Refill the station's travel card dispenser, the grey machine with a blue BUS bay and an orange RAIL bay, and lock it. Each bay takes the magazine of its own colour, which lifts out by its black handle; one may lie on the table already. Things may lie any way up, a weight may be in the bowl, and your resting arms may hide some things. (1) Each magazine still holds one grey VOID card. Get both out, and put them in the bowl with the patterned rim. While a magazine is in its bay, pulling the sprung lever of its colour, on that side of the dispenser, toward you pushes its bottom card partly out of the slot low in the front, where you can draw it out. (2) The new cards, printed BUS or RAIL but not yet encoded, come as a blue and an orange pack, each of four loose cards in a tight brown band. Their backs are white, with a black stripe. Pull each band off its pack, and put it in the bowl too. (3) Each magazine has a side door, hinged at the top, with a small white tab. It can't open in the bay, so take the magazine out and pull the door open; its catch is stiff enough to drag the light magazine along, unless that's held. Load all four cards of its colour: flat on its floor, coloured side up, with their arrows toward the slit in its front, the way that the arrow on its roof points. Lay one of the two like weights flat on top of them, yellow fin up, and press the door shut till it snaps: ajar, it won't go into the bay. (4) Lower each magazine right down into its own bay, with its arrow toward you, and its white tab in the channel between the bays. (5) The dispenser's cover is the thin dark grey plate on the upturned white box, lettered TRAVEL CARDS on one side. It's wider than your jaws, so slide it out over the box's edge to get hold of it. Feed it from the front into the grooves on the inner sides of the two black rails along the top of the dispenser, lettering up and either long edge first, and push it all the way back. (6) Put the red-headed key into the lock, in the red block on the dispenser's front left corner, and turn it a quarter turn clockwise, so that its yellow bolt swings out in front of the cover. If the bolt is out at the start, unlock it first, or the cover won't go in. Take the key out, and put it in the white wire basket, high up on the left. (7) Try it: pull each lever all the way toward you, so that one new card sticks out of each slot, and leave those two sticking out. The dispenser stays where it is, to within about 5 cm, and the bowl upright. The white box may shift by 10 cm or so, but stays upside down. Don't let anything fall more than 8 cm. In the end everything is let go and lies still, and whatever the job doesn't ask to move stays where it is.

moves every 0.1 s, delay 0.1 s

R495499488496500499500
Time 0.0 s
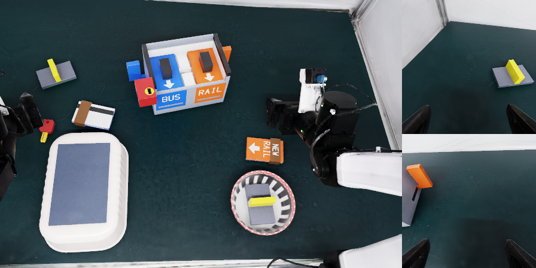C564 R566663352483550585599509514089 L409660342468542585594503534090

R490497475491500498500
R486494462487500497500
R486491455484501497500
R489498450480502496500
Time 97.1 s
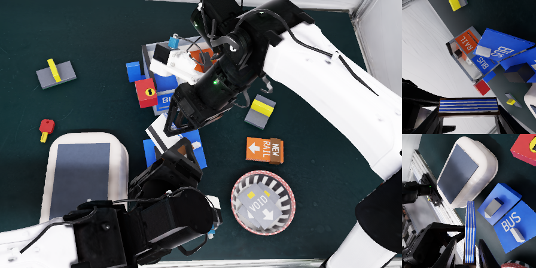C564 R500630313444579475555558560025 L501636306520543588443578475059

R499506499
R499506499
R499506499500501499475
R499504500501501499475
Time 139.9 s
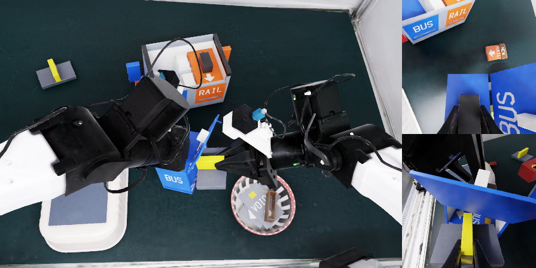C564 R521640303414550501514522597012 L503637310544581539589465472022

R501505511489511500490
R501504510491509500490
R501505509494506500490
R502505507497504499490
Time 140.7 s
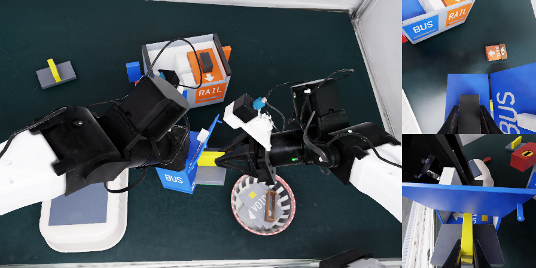C564 R521640305413550502521533592012 L503637310544581540589465472022

R501504505
R502504503
R502504502
R502504501
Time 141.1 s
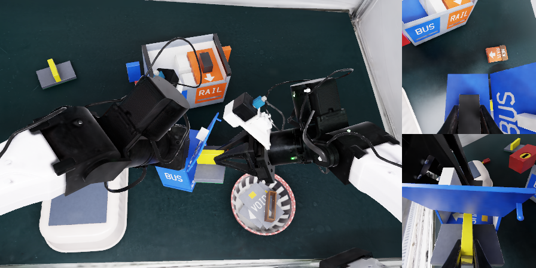C564 R520640305413550503521532592012 L503637311543580541590466472022

R502504501
R502504501
R502504501
R502504501
R502504501
R502504501
R502503500
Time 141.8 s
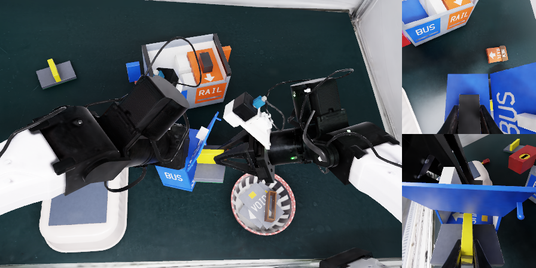C564 R520640305413550503521532592012 L503637311543580541590466472022

R502503500 L500501498
R501502500 L500501498
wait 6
R498501500502505498490
R496502500503510496490
R493502501504512495490
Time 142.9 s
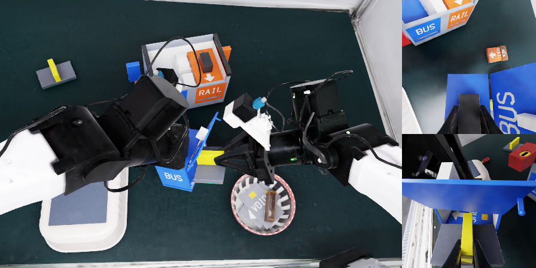C564 R520641304414551505524531592012 L503637310543581540590466473022

R493500505504512495490
R490500507503511497490 L501498502
R488500507503509498490 L502498503
R484502506505507498490 L503497502
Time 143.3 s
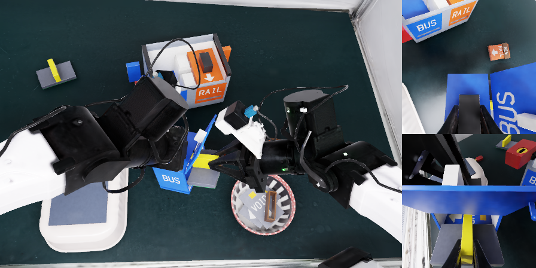C564 R517642304417554513533528590012 L502638310541582540591467473022

R483502506506505498490 L505496502
R487501505505503499490 L506496501501501497490
R488501505503502500490 L505496502
R487501503 L504497502
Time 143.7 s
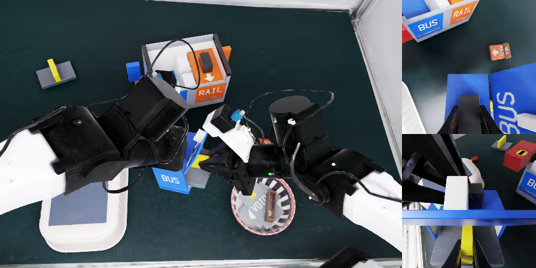C564 R514643304419556519537523590012 L502638310542582540590466473022

R486502502 L503498502
R488502502502500501490 L502498501
R489503501
R489504500
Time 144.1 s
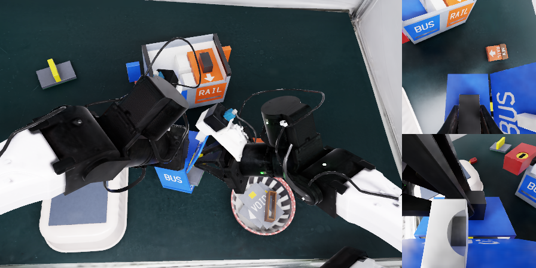C564 R511644306419555520538522590012 L503637310544581539589465472022

R489505500
R491504499
R493503498
R495502497
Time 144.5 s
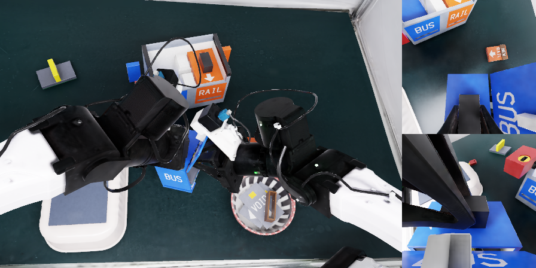C564 R509645306419555521538521590012 L503637311544581540590465472022

R496502496
R496502496
R496502496
R497502496
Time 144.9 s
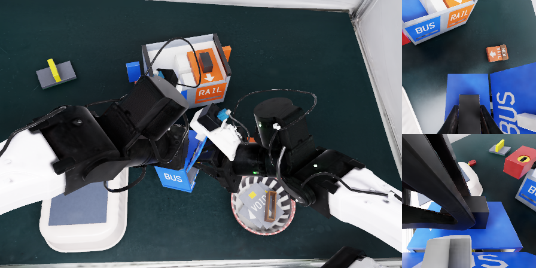C564 R509645306419555521538521590012 L503637311543581540590466473022

R498502496
R498501496
R499501497
R499501497
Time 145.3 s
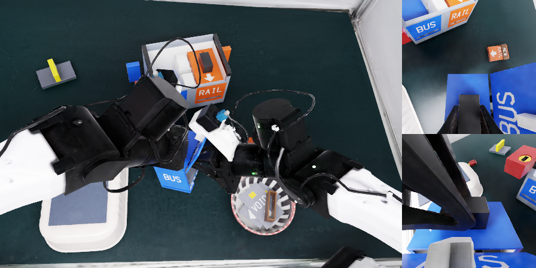C564 R508645306419555521538521590012 L502637310543581540590466473022

R499501497
R499501497
R499501498 L501499501
R500501498 L501499501
L501498501
R500501499500499499514 L501499501
R500501499500499499513 L501498501
R500501499500500499511 L501499501
L501498502
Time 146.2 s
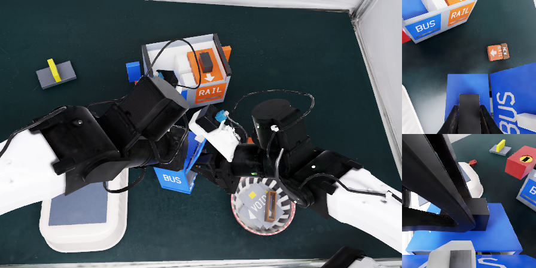C564 R508645306419555521538521590024 L502637310543581539590466472022

L501498502
L501499502
R509498496 L501499502
R517495494 L501498502
R525492491 L501499502
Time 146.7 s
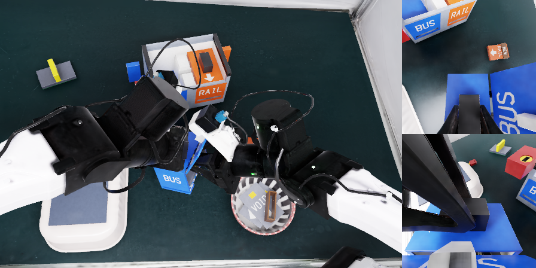C564 R509645306420555521538520590024 L503637310544581539589465472022

R528490490499500501500 L499499503
R520491491 L495502502
R516489491501498505500 L493504500499499503490
R513487491502498506500 L492505500499499504490
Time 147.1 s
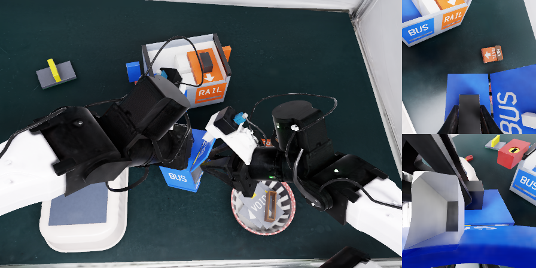C564 R517644304421557522540521589024 L505636311547579540588463471022

R514484493504499508500 L493505499499499504490
R510481495505498508500 L493505499499499504490
R507482496504498507500 L494504499499499503490
R506484497504498507500 L495503499
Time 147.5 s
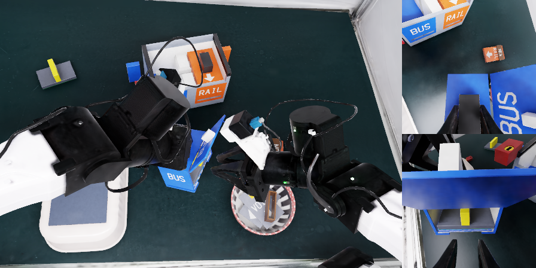C564 R521643303419554524541522589024 L504637310545580540589464471022

R506484496504498507500 L498502499
R506484497504498507500
R506483497504498507500
R503485497504498506500
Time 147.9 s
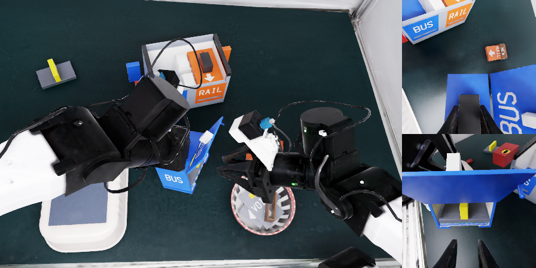C564 R524641302418551525541522589024 L503637310544581540589465472022

R501487497504498505500
R499489498504497505500
R499489499503498504500
R499489500503498504500
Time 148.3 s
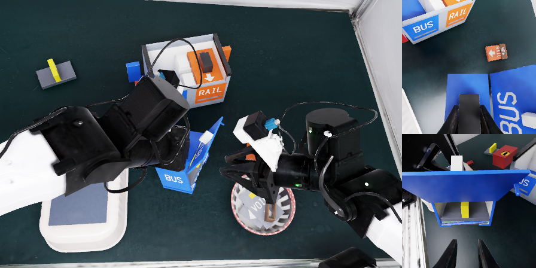C564 R524641302417551524540522589024 L503637310544581540589465472022

R500489500503498504500
R500489501504499504500
R499491501503499503500
R499494501503499502500
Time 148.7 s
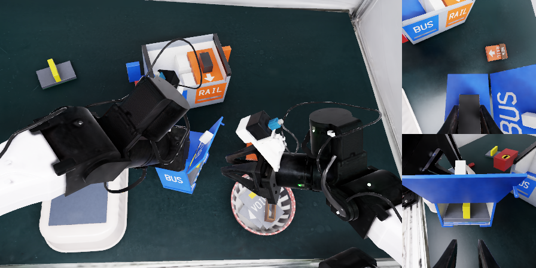C564 R524639301416548524538522590024 L503637310544581540589465472022

R499497502
R499497502
R500499502
hold
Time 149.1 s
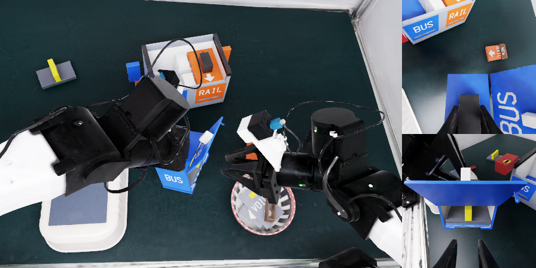C564 R524638301415547524537522590024 L503637310544581540589465472022

hold
hold
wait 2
R508490503498500496500
R516480506496499492500
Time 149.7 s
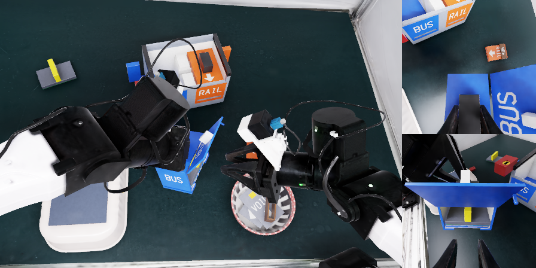C564 R524638302415547525538521590024 L503637310544581540589465472022

R511464513493497486500
R500457515491494483500
R488462514488493481500
R484471513486494478500
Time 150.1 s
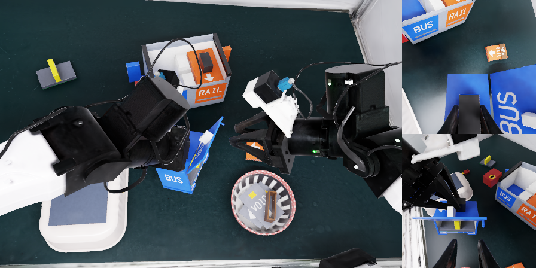C564 R524621312420556522537517591024 L503637310544581540589465472022

R480491509486497481476
R479507507488499484476
R485528497489501488492
R490535496492502491500
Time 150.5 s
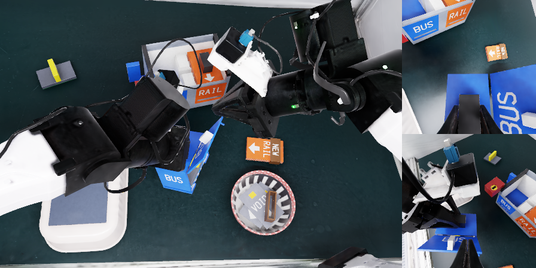C564 R515618316428568513534519592000 L503637310544581540589465472022

R506534492495503494500
R517533489497504496500
R523531486500503498500
R523528485502503500500
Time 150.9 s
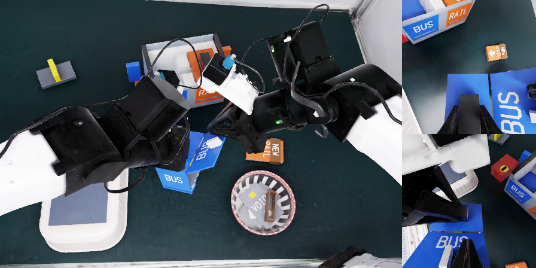C564 R519630312432572510537523590000 L503637310544581540589465472022

R515530487504501502500
R508531489504500504500
R502522494503499504500
R495515499504499505500
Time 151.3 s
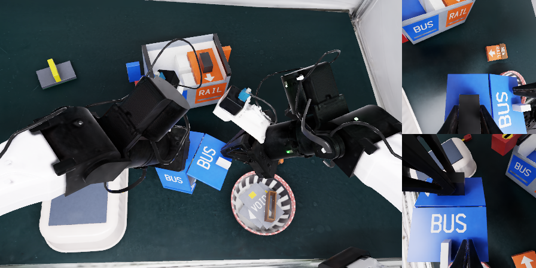C564 R524642306432572512539523589000 L503637310544581540589465472022

R490510502505499505500
R488512500504500505500
R489511499502500504500
R490505500502500503500
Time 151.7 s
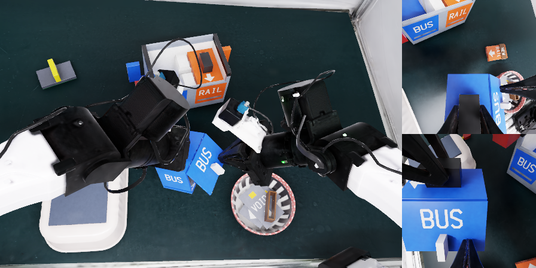C564 R522647307429569514538521590000 L503637310544581540589465472022

R491502501501500503500
R491503501
R491506500
R490509499499500501500
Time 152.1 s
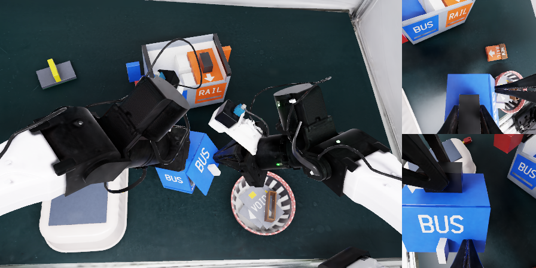C564 R520647308427567516537519591000 L503637310544581540589465472022

R491511499
R493510499
R495507500
R497505500
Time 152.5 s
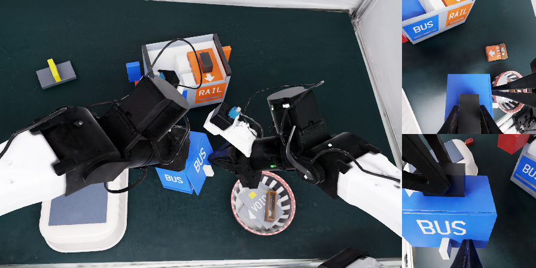C564 R518649308426565515536519591000 L503637310544581540589465472022

R498506499
R499506498498502499500
R499506498498502499500
R499506498
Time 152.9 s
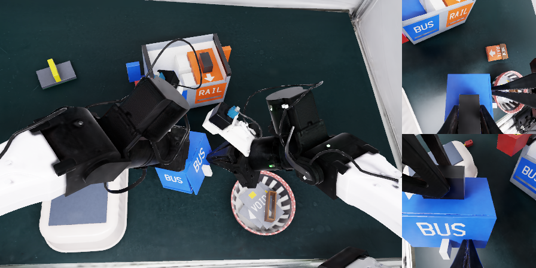C564 R518649308426565516537520591000 L503637310543581540590466472022

R500504499 L501498500
R501503499 L501498500
R501503499 L501498500
R501502499 L501498500
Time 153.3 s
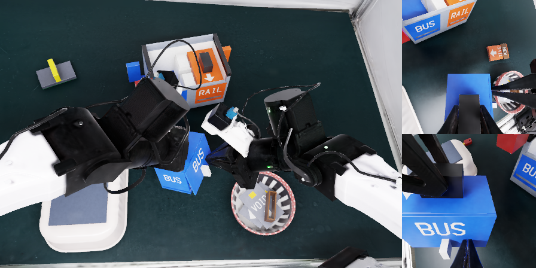C564 R518650308426566516538520590000 L503638310543581540590466472022

L501498500
L501498500
L501498500
L501498500
L501498500
L501498500
L502498500
L501498500
L501498500
L501498501
L501498500
L501498500
L502498500
L501498500
L501498500
R510492498 L501498500
R519484496 L501498501
R519479498502494500540 L497500502506507500490
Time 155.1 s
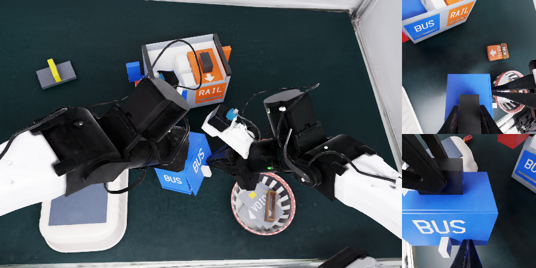C564 R520651307428568515540522589000 L503637310544581539589465472022

R513472502505487502540 L492502503512513502490
R497475507507478502540 L487507503518519503490
R488483508508472502540 L484513504521523506490
R482491507508468502540 L485515505523524506490
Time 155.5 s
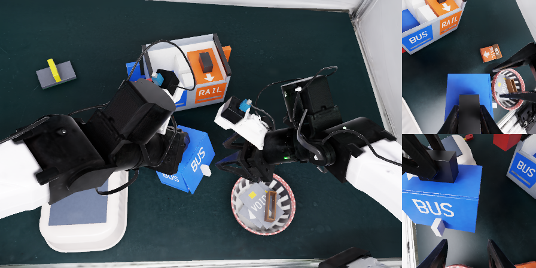C564 R523646310428569508528519594066 L501636310552574543583468455022

R481492506509467502520 L489512505523526506490
R481490507510467503500 L491510505525527505490
R482489508510467504500 L492507505526529504490
R482489506509467504500 L493507503524527503490
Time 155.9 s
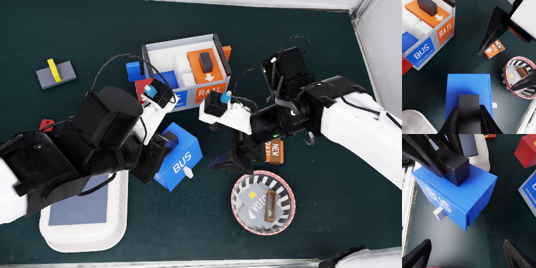C564 R518647315429570491499512599085 L496639311560567544570483431022

R482490505508467503500 L495507502521524503490
R482491504507467503500 L500505500515518502490
R483492503507467503500 L502504499510512502490
R486493500505470502500 L502504498506507501490
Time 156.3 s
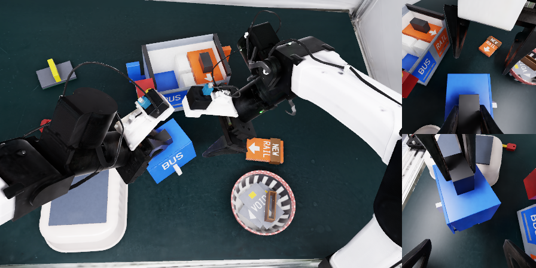C564 R511646321434571476468502595085 L495639312567561543557496418022

R490494498504473501500 L500506498503504502490
R495494494501482501500 L498509498501502502490
R500495492499489500500 L498510498
R503496490498494500500 L498509498
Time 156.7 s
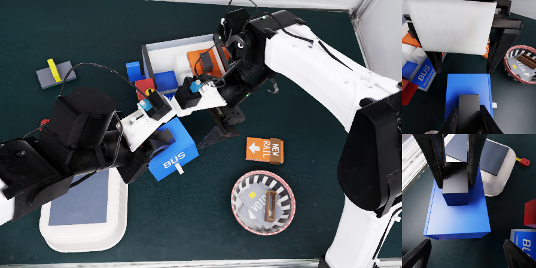C564 R508646322439572466449498586085 L495639312568559543554498416022

R502495493498497500500 L498506499
R501496496 L499504501
R500496497 L500503501
R500496498 L500502501
